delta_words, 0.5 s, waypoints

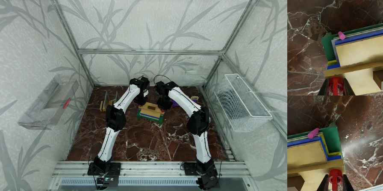R 150 738 475, 0 100 0, 88 0 -48, 21. L -16 743 526, 6 100 7, 87 -1 -50, 21. Camera 886, 1 77 64, 100 -1 0

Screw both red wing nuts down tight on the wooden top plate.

R left 1 near 1 cw 7 close 21 L left 2 up 3 near 2 cw 8 tipleft 1 close 21
